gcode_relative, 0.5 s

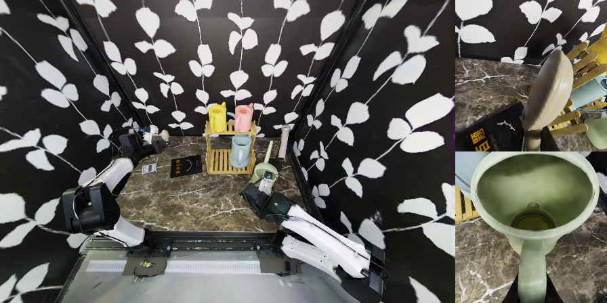R 206 -226 184, 66 -21 -72, -31 -95 -1, 18. L 469 281 232, 72 -61 -32, -38 -74 56, 15. Camera -55 -58 799, 64 -1 -77, 0 -100 1

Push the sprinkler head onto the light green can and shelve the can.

T1 G91 G1 X-30.9 Y11.3 Z50.6 A-0.2 B-0.8 C5.9 S0.0
T2 G91 G1 X-20.1 Y-53.8 Z-11.0 A-1.9 B2.5 C-3.3 S0.0
